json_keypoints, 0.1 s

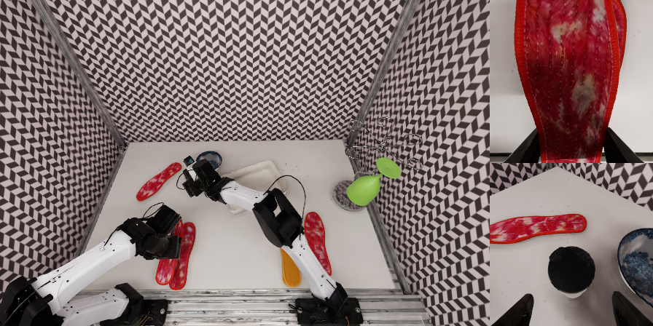R 462 168 81, 58 59 -56, 71 -70 0, 77. L 169 212 73, 17 -1 -99, 3 -100 2, 60. Camera -117 -56 896, 63 1 -78, -1 -100 -2
{"right": {"points": [392.6, 96.9, 148.8, 427.2, 201.7, 81.2, 496.3, 134.1, 81.0]}, "left": {"points": [148.6, 213.8, 191.0, 170.1, 172.2, 73.4, 167.7, 252.5, 72.0]}}

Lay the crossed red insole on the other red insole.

{"right": {"points": [405.7, 112.0, 135.7, 438.6, 214.9, 64.5, 507.5, 147.4, 64.2]}, "left": {"points": [141.5, 188.2, 164.9, 161.5, 158.0, 46.6, 161.7, 218.4, 46.7]}}
